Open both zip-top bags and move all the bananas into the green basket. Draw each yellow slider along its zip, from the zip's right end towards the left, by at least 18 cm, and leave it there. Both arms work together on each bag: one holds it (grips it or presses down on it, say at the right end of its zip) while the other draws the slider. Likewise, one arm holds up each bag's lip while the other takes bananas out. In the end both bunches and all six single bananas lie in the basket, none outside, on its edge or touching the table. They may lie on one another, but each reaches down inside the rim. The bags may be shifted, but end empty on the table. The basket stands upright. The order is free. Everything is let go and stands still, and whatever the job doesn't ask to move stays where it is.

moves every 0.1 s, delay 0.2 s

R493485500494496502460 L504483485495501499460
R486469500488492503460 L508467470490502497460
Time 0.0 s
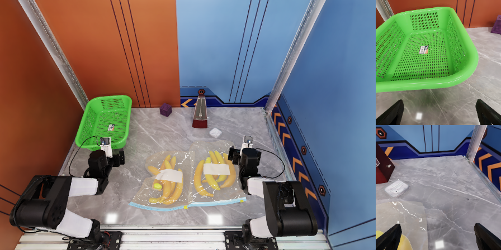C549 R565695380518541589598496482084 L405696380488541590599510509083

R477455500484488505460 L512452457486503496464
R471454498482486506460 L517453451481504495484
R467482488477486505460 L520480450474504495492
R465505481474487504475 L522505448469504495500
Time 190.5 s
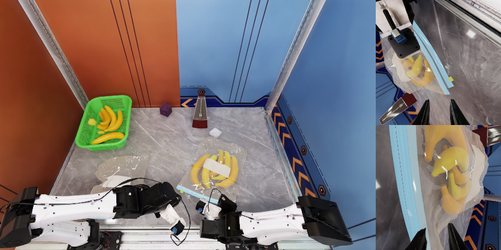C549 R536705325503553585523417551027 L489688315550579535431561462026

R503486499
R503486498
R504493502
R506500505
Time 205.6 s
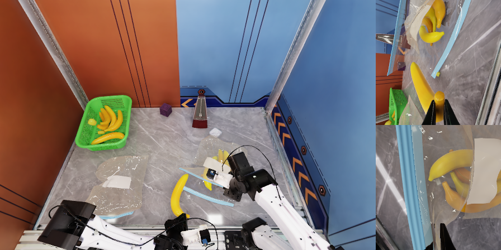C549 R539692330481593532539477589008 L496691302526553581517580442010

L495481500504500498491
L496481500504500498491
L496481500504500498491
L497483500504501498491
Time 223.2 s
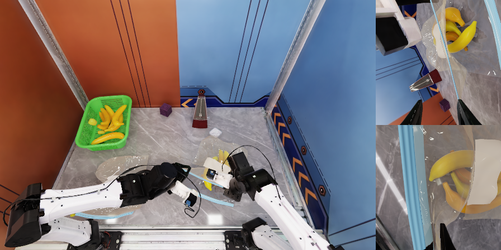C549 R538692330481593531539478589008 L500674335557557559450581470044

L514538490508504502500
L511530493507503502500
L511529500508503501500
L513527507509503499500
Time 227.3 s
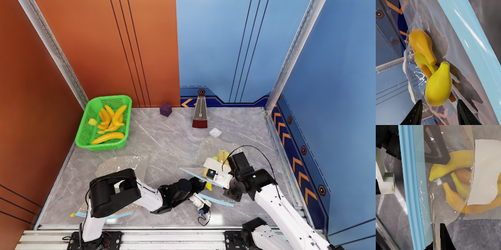C549 R539692330481593531539478590007 L519710345569542559453588493044

L507504504
L505503503
L506503503
L506503504
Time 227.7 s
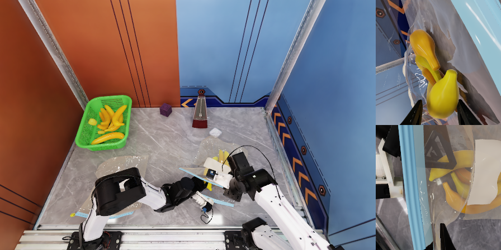C549 R539692330481593531539478590007 L522711346570541559454589493044

L504503503
L501502501498500500460
L500502499498500500460
L499503499498500501470
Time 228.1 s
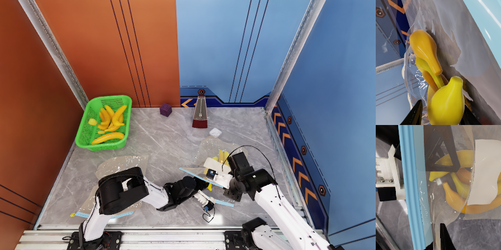C549 R539692330481593531539478590007 L523711348570539559455589493030

L498504498498499501472
L498504499498499501472
L498504499498499501472
L498504499
L498503499
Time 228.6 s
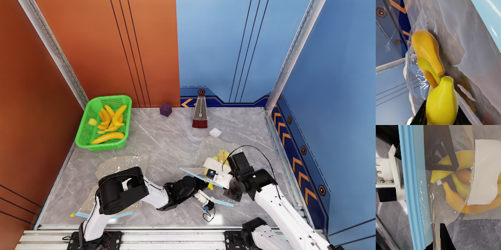C549 R539692330481593531539478590007 L524711348570539559456589493029

L498503499
L498504499
L498503499
L498504499
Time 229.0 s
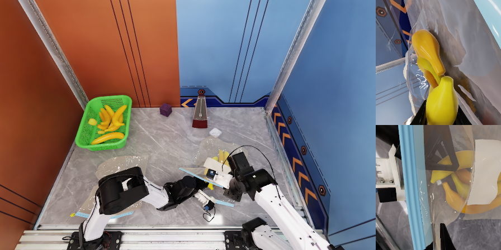C549 R539692330481593531539478590007 L524711348570539559456590492029

L498504499
L498504498
L498503498
L498504498
L498504498
L498504498
L498503499
L498503499
L498502499
L499502499
L499502499
L499502500
L499502500
L499502500
L499502499
L499503500
L499503500
L494502495499498501490
L489501489499497501490
L482501485499494501490
L478501482499493502490
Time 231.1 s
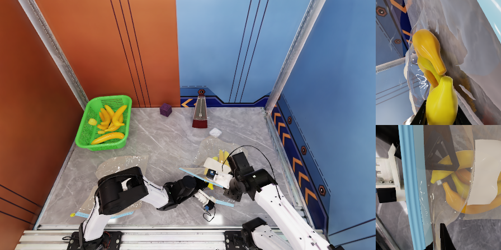C549 R539692330481593531539478590007 L522710346569540560456589491029

L475500479499492501490
L472499478499491501490
L468499475500491501490
L466498474501490501490
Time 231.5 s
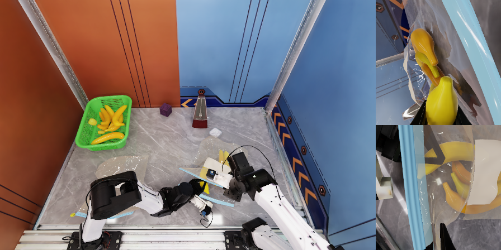C549 R539692330481593531539478590007 L515710339564542564455588487029

L474499481501492500490
L476497480501494499490
L476497476501496498490
L475495471502497498490
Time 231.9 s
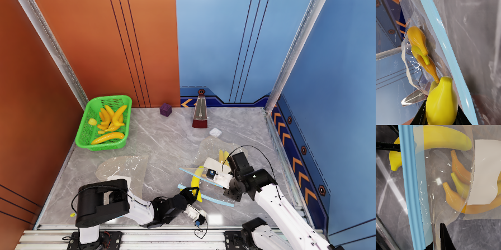C549 R539692330481593531539478590007 L507710332560543568454588485029

L488492466502503496490
L501490463502508495490
L511487459501512493490
L520481456500514491490
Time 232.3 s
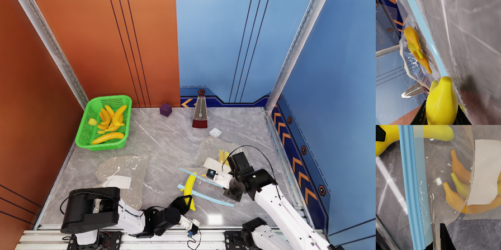C549 R539692330481593531539478590007 L500710320559543569451586488029

L527475454499515489490
L530472456499515488490
L527472467499512487490
L526468472498509486490
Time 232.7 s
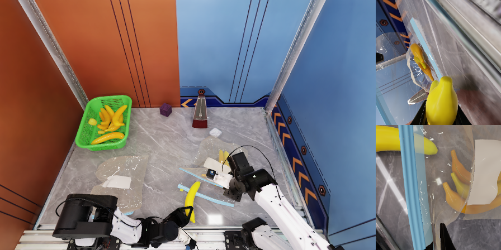C549 R539692330481593531539478590007 L502710309565543562450586493029

L526464475498507485490
L526461475498507484490
L525461478498506484490
L523461484498504483490
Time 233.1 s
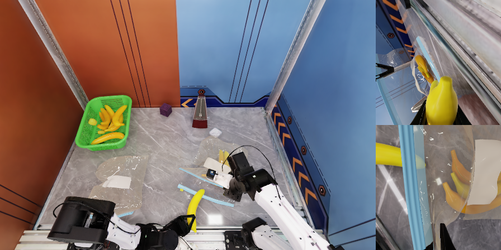C549 R539692330481593531539478590007 L504709302570544556449586495029

L523460486499503483490
L524459487499503483490
L523459488499502483490
L523458489499502482490
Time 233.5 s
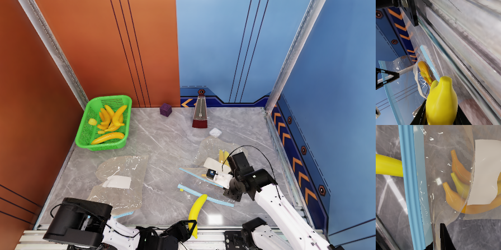C549 R539692330481593531539478590007 L505708298572545553450586496029

L522458489499502482490
L521460492499501483490
L521460494499500483490
L520461496500500483490
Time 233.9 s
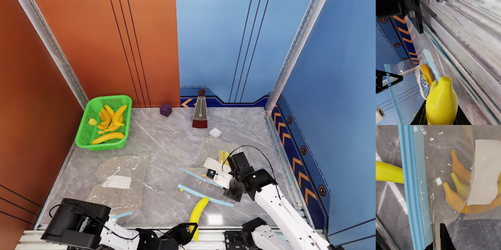C549 R539692330481593531539478590007 L506707295573544552450587496029

L520462496500500483490
L520462497500500483490
L520462497500500484490
L518464497500500484490
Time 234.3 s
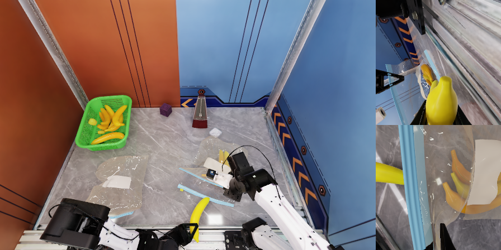C549 R539692330481593531539478590007 L506706295573543552451587496029

L515470497500501486490
L510479498500501489490
L507486499499501493490
L505491499499500495490
